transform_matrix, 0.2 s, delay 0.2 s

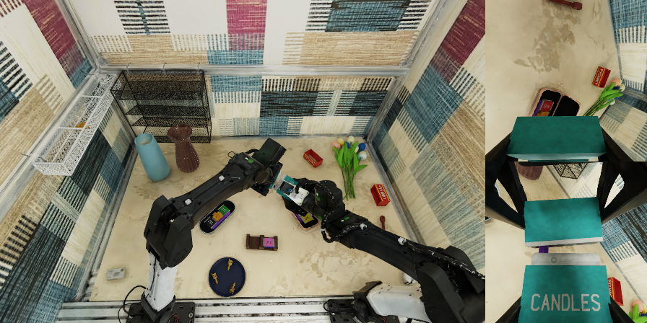R 349 -113 159, 78 46 -43, 62 -55 55, 70. L 384 -40 184, 50 -29 -82, 67 -48 57, 69. Camera -108 54 875, 63 0 -77, -1 -100 -1
right matrix: -0.018 0.625 0.781 0.349 0.700 -0.550 0.456 -0.113 0.714 0.554 -0.428 0.159; gripper: 0.070
left matrix: 0.555 0.667 0.497 0.384 0.830 -0.478 -0.287 -0.040 0.046 0.572 -0.819 0.184; gripper: 0.069

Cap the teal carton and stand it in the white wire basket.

right matrix: -0.025 0.620 0.784 0.350 0.696 -0.552 0.459 -0.112 0.717 0.558 -0.418 0.161; gripper: 0.064
left matrix: 0.570 0.659 0.490 0.380 0.820 -0.492 -0.293 -0.047 0.047 0.569 -0.821 0.181; gripper: 0.063
